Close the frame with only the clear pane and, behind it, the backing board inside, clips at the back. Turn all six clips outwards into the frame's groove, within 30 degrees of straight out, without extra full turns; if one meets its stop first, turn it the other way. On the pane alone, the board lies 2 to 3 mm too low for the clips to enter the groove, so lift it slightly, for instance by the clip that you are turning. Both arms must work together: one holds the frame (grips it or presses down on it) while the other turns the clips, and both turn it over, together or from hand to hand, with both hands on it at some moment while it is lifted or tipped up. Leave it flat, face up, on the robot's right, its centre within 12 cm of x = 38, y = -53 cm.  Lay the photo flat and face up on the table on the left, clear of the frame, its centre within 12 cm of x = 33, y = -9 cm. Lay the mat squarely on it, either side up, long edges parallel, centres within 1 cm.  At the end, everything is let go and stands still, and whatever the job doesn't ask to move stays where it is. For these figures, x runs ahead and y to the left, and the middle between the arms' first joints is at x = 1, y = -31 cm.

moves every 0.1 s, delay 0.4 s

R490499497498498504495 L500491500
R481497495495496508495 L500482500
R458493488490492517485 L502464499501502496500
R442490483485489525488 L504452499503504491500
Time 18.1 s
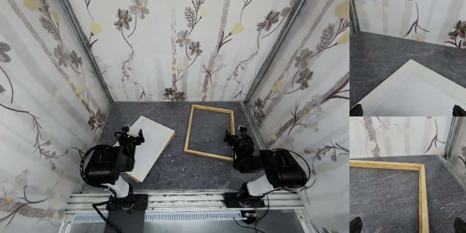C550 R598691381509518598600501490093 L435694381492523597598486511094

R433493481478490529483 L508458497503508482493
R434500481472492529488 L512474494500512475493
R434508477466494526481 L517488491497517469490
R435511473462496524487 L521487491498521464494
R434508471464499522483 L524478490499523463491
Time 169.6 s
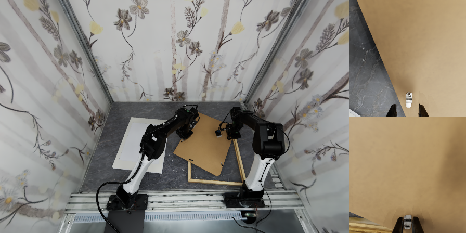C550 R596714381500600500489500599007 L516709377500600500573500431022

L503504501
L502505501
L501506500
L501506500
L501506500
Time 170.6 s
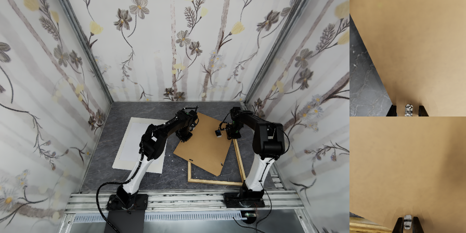C550 R596714381500600500489500599007 L516714376501600500573499431022

L501505500
L500505500
L500505500
L500504500
L500504500
L500504500
L500504500
L500504500
L500504500
L500504500
L500504500
L499503500499500501479
L499501500499500501479
L499501499499500501493
L499502499499500501494
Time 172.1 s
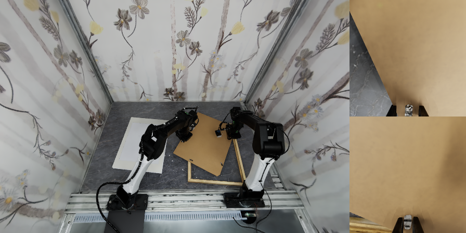C550 R596714381500600500489500599007 L516714376501600500573499432022

R500499500 L499500499499500501494
R500498500 L499498499
R500496500 L499494499
R500495500 L499492499
R500494500 L499490499
R500493500 L499488499
R499493500 L499488499
R499493500 L499488499
R500493500 L499488498
R500493500 L499488498
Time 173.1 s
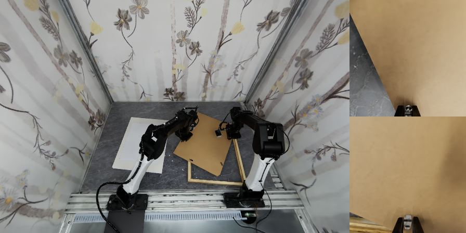C550 R596714381500600500489500599007 L516714376501600500573499431008

R500493500 L498488499
R500493501 L499489499
R500494501 L499492499
R500496501 L500494499
R500497501 L500495500
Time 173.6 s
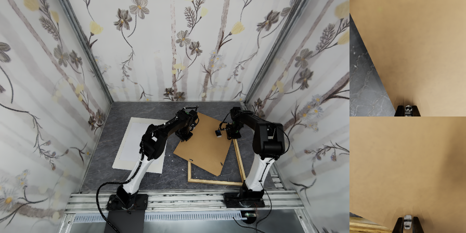C550 R596714381500600500489500599007 L516713376500600500573499432008

R500497501 L501496500
R500498501 L501496500
L501497501
L500497501
L500497500
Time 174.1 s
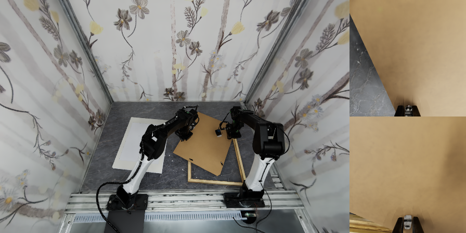C550 R596713381499600500489500599007 L516712376500600499573500432008

L501498500
L501498500
hold
L500498501
L500498501
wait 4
R500499501501498500494 L501497496500498500494
R501498500 L501496493
R501497500500495500494 L502494486500494500494
R501498500500493500494 L502494478500492500494
R501499499499491500494 L503494473499491500494
R501499498499490500494 L504494473499490500494
R502499499499492499494 L506493473499489499494
R503499499499493499494 L507493472499488499494
R503500500498496499494 L509493469499487499494
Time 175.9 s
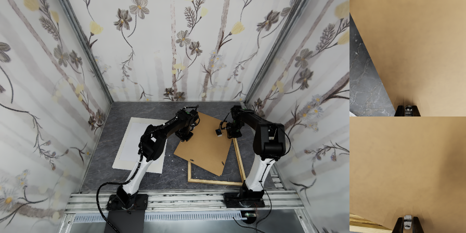C550 R596711381499600501485499599007 L516710373500600500576500435008

R504501499498497499494 L511492468499486499494
R504502499 L512492468499486498494
R504504498497499499494 L512492468499486498494
R504505498496500499494 L513492470498486498494
R505505498496500499494 L514491473498486497494
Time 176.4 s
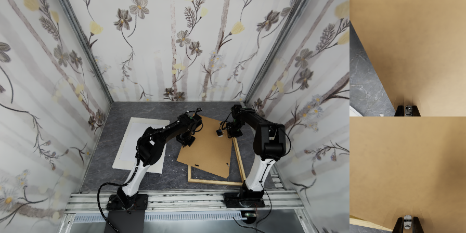C550 R596709381499600500477499597007 L518707362498600499583501444008

R505508497495500498494 L514492475498486497494
R504510496495500498494 L514493474498487497494
R504512496494500498494 L514493475498488497494
R505513496494500498494 L514494476498489497494
R505515497494500498494 L511495483498491497494
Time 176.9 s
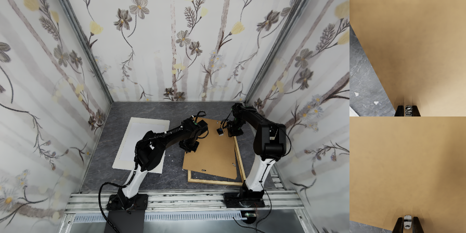C550 R596707382499600500477499597007 L522704351498600499590502456008

R505519497494500499494 L508499489498494497494
R505522497494500499494 L507502493498495497494
R505524497494500499494 L506504495499497498494
R506526498495500499494 L506507496499498498494
R506528499495500499494 L506509496
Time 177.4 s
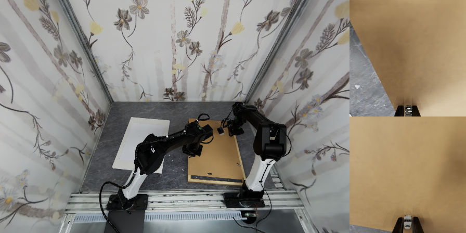C550 R596705382499600500477500597007 L526702344498600498594501467008

R506529498495500499494 L506511498
R506531497495500499494 L506513498
R506531496495500499494 L505513498
R506531496495501499494 L505513498
R506531496495501499494 L505513498
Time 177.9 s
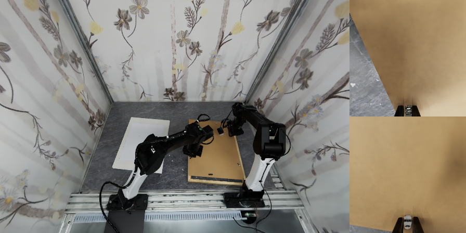C550 R597706382499600498477501597007 L526702343499600497595500469008

R506529496495501499494 L505511498
R506528495495501499494 L505510498
R506527495495501499494 L505509498
R506527495495501499494 L505509498
R506527495495501499494 L505509498
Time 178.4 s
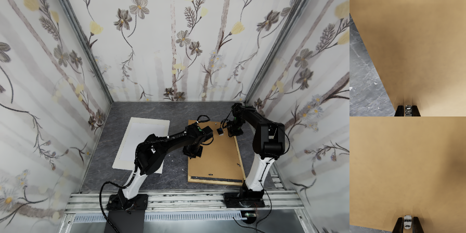C550 R597708382499600498477501597007 L527704343499600498595500470008

R505527495495501499494 L504509498
R505523496495500498494 L504507499
R505514498497500498494 L504504500
R504505500 L503501502
R504500500 L502499502
R503500500 L501499502
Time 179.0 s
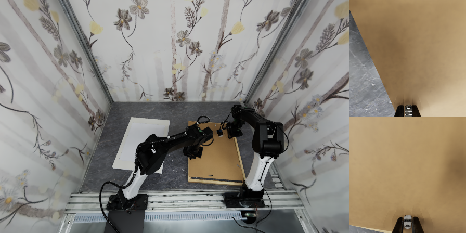C550 R597713381498600495478504597007 L527706342499600497595500470008

R503499499
R502499499
R502499499
R502499499
R502499499
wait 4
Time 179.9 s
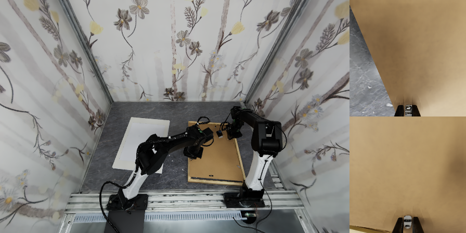C550 R598715381499600494478506597007 L528707342500600497595499470008

hold
R501500500 L500499501
R502500501 L501499502
R502500504 L501499504
R503500506 L502499505
R502500508 L502499505
R500501510 L501500506
R498501509 L499500505
R497501509501501503494 L498501505
R496503507502501504494 L497504504501500501494
R496504507503501504494 L496507503
R495505506504501505494 L496510503503500502494
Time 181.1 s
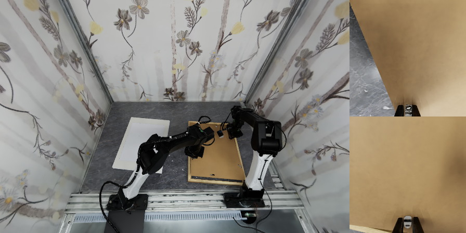C550 R600715382503600494478507597008 L530707343502600497595498470008

R495506505505501505494 L496513503504500502494
R495506504505501505494 L496513502504500503494
R495506503505501506494 L495512501504500503494
R496505502504501506494 L497509500502499503494
R498504502503502506494 L498508500502499503494
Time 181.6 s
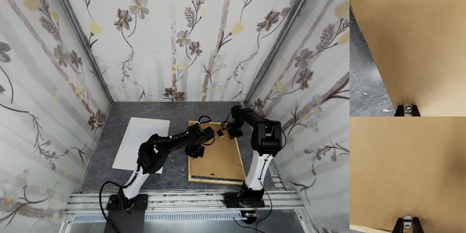C550 R600715383504600495478506597008 L530708344502600498595498470008

R499503501502503506494 L500506499
R501503501501503505494 L502506498
R502502500501503505494 L502505498
R502502500501503505494 L502505497
R501502499500503505494 L501507497499499502494
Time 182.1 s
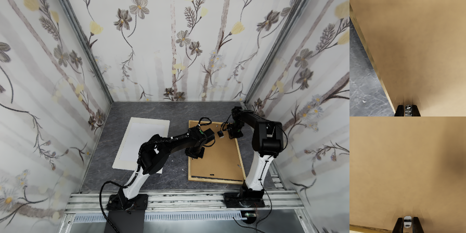C550 R601716384503600499478502598008 L531710345501600502595499469008

R500502499500503505494 L501510497498499502494
R500503499500503505494 L501512497498499502494
R500503499500503506494 L500515496497499503494
R498503499500503506494 L499516496497498503494
R496503499500502506494 L497517495496498503494
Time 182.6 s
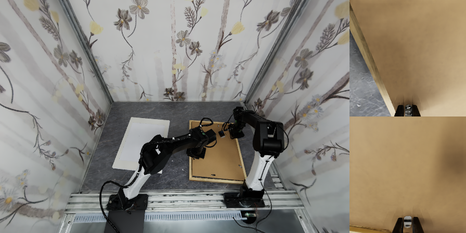C550 R603717384504600500480501598008 L533711345502600503595499469008

R494503499500502506494 L496518494496498504494
R493504499500502507494 L494519494496498504494
R492504499500502507494 L494519494496498504494
R491505499500502507494 L493519493495498504494
R490505499500501508494 L492518493495498505494
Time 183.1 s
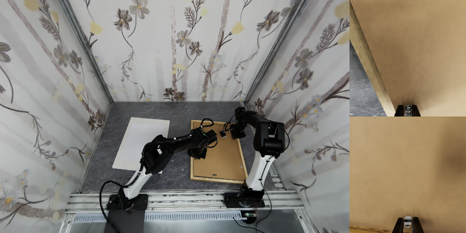C550 R606717384505600500482500598008 L535713346503600504595498468008

R489505498499501508494 L491517492495498505494
R489505497499501508494 L491516492495498505494
R488504497499501508494 L491515492495498505494
R488504497499501508494 L490515492495499505494
R488504497499501508494 L490515491495499505494
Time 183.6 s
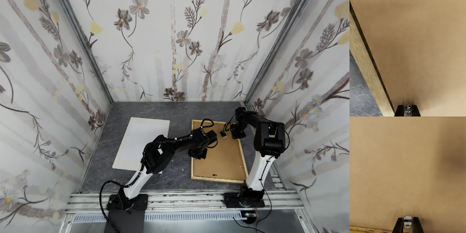C550 R607718384506600501483500599008 L536714347504600504595497468008

R488504497499501508494 L491514491496499505494
R489503498499501508494 L491511492496499505494
R489503498499501507494 L490509493497499504494
R489503498499501507494 L490508493497500504494
R490502498499500506494 L491507494497501504494
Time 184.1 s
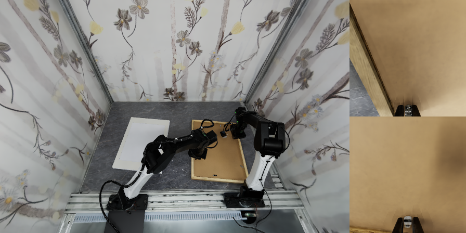C550 R607718384506600502483499599008 L536716347504600503595497469008

R490502499499500505494 L491504495498501505494
R491502499499500505494 L491503495498501505494
R492502499499499504494 L492502495498501504494
R493502498499499503494 L492502495498501504494
R494502498 L492502496498501504494
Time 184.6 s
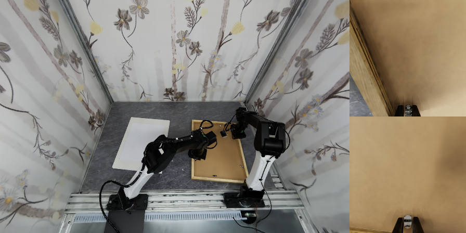C550 R607718384504600502484498599008 L536717346504600502596496471008

R494502498 L492502496499501504494
R495502498 L492502496499501504494
R495502498 L493502496499501504494
R495502498 L493502496498500503494
R495502498 L493502496498500503494
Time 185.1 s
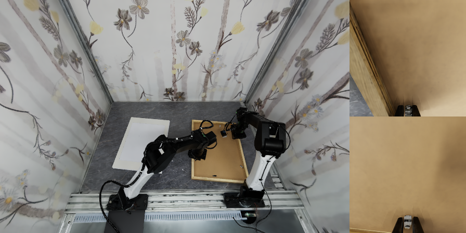C550 R607718384502600502485498599008 L536717346504600502595497470008

R495502498 L494502496498500503494
R495502498 L494502496499500503494
R495502498 L494502496499500503494
R495502498 L494502496499500503494
R495502498 L494502496499500503494
R495502498 L494502496499500503494
R495502498 L494502496499500503494
R495502498 L494502497499500503494
R495502498 L494502497499500503494
R495502498 L494502497499500503494
R496502499 L494502497499500503494
R497502499 L496501498499500503494
R500502501 L498500499
R500502501499499500514
R500502501499499500511
R499502501499499500508
R502502500498499498500 L502500502
R503502500498499497500 L503500503
R503502500499498497500 L503500503
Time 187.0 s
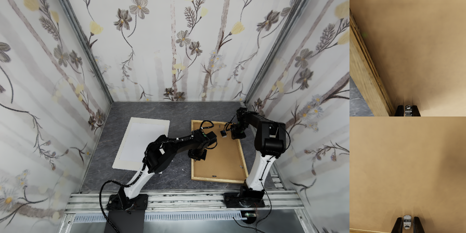C550 R605718384499600502485498599014 L535717345501600500595499470008

R504496500499499497500 L503500503
R505489500499499497500 L503500503
R505483500499499497500 L503500503
R504476500500499497500 L503500503
R506472497502511497500 L503501503
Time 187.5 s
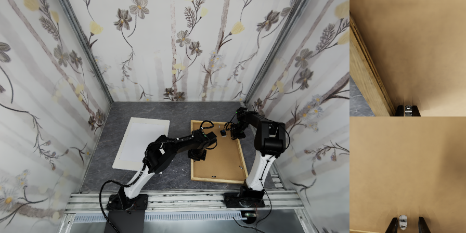C550 R605718384497600502485498599018 L535717345500600499595500470008

R508470495504524497500 L503500503
R510465490505544497508 L503500503
R512459485507560497508 L503500503
R514457481507571497509 L503500503
R514458480507576498505 L503500503
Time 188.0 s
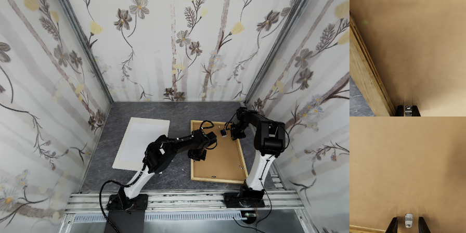C550 R605717383497600497489502599018 L535717345500600499595500470008

R514466481507577499500 L503500503
R513473481507576500500 L503500503
R512478482507575500500 L503500503
R512480484508576500500 L503500503
R511487493509560499500 L503500503
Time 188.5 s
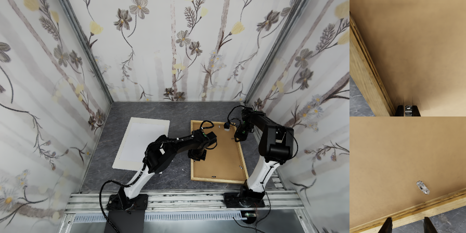C550 R608709376497600501558501581029 L535717345500600499595500470008

R510493499510544498500 L503500503
R508498506510526497500 L503500502
R507499510510514497500 L503500502
R507492513510507496500 L502500502
R508488514510504496500 L502500502
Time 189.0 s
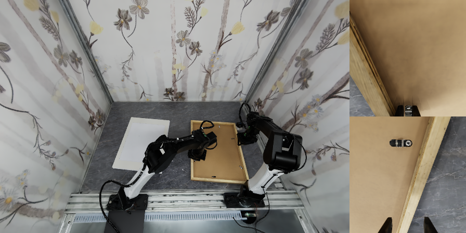C550 R611708365497600501599503510029 L535717345500600499595500470008

R507486512509503496500 L503500502
R507486510508502496500 L502500502
R506486509507501496500 L502500502
R506486508507501496500 L502500502
R506487507506501496500 L502500502
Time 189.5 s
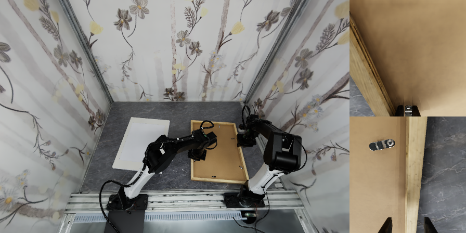C550 R611712365497600503600503495029 L535717345500600499595500470008

R505489506505501497500 L502500502
R504494503503500498500 L502500502
R503498501 L502500502
L502500502
hold
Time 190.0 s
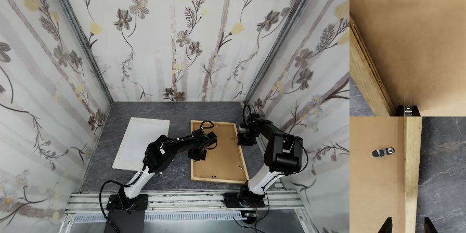C550 R611710367498600508600502494029 L535717345500600499595500470008

hold
hold
hold
hold
hold
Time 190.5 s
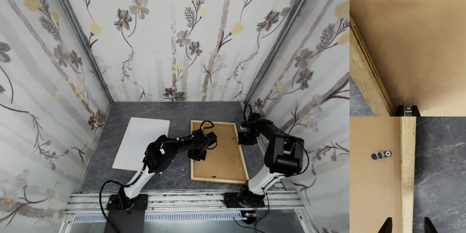C550 R612709367500600510600501493029 L535717345500600499595500470008

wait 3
R500503500
R500507499
R500512499500501500500
R500515499
R501514500
R501513501
R501514501
R500515501
R500515501
R500515500
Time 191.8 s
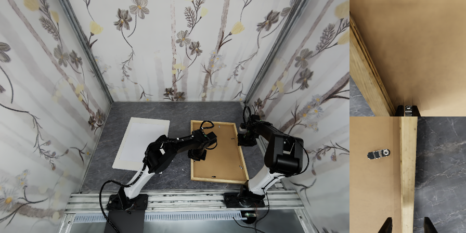C550 R612712367500599510600501493029 L535717345500600499595500470008

R500516499497501501500
R500514498497501501500
R499513498497501501500
R499511498497501501500
R499511498497501501500
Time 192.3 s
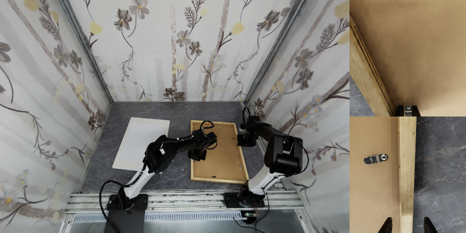C550 R613713367500599512600500493029 L535717345500600499595500470008

R499510498496501501500
R499510497496501501500
R499508498497501501500
R500504499
hold
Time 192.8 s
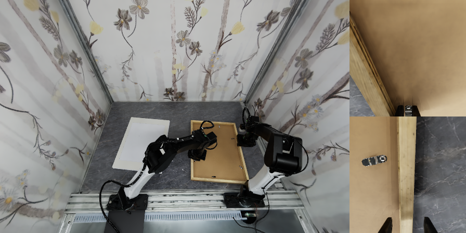C550 R613715367500599512600500493029 L535717345500600499595500470008

hold
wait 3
R500500500500500500471 L502500500
R500500500500500500471 L502500500
R499500500500500500489 L502500500
R500500500500500500489
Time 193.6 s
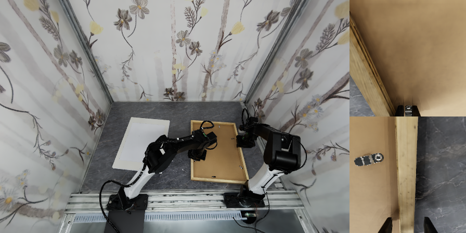C550 R612717367500600509600501493029 L535717345500600499595500470008

R500500500500500500489 L503495499500500501494
L503490499500500503494
L503489500500511503494
L502488500500522502494
L500488500500532501494
L500488500499537500494
L500488500499528500494
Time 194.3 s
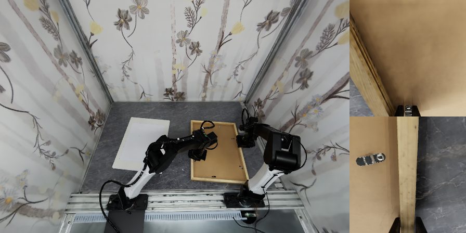C550 R612717367500600509600501493013 L535717345498600499595502469008

L501488500499518500494
L501487500499510499494
L501488500500505499494
L501488500500503499494
L501488500
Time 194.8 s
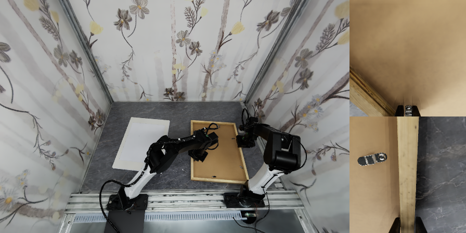C550 R612717367500600509600501493013 L535717345496600500581503441008

L501488500
L501488500
L502490500
L502491500
L503493500
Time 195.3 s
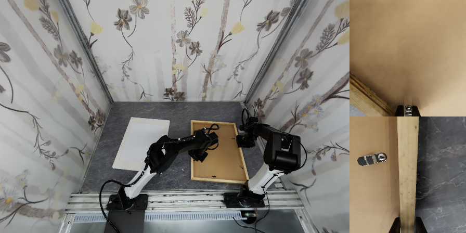C550 R612717367500600509600501493013 L535717345496600500577504436008

L503494500
L503494500
L503494500
L503494499
L503495499
